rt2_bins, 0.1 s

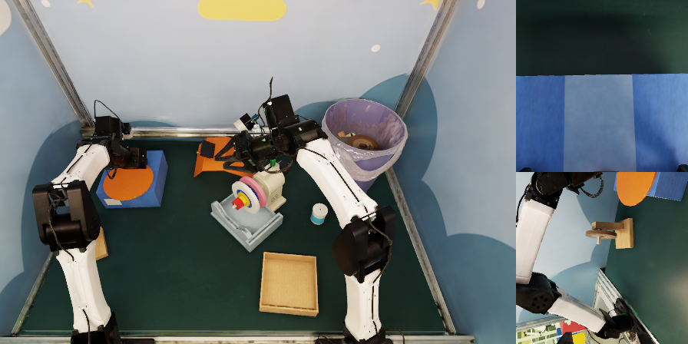R 374 31 321, -1 90 -43, 18 -42 -89, 36. L 563 375 105, 55 2 -84, 4 -100 0, 85. Camera -133 -43 882, 64 -2 -76, 0 -100 2

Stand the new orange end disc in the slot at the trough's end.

0 128 128 128 128 128 128 158 126 128 129 128 128 128 21
